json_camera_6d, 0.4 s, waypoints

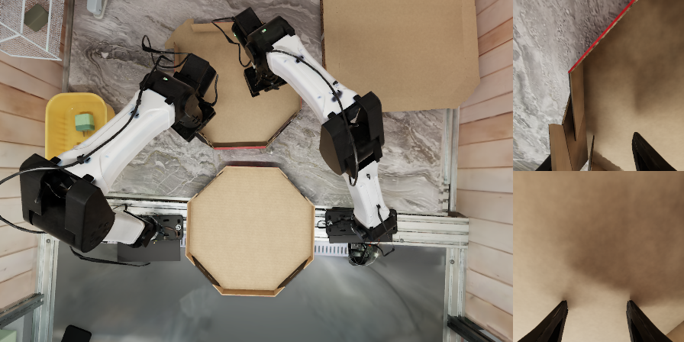R 27 -242 729, 1 3 100, 92 -38 0, 59. L -162 -129 703, -3 4 100, 67 -74 5, 56. Camera 739, 0 -2 -100
{"right": {"position": [0.027, -0.242, 0.729], "rotation": [-0.383, -0.923, 0.029, 0.924, -0.383, -0.001], "gripper": 0.059}, "left": {"position": [-0.162, -0.129, 0.703], "rotation": [-0.739, -0.674, 0.005, 0.673, -0.738, 0.048], "gripper": 0.056}}

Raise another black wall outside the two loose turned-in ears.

{"right": {"position": [0.024, -0.239, 0.743], "rotation": [-0.377, -0.925, 0.040, 0.926, -0.377, -0.003], "gripper": 0.060}, "left": {"position": [-0.155, -0.133, 0.703], "rotation": [-0.737, -0.676, 0.019, 0.676, -0.737, 0.012], "gripper": 0.056}}
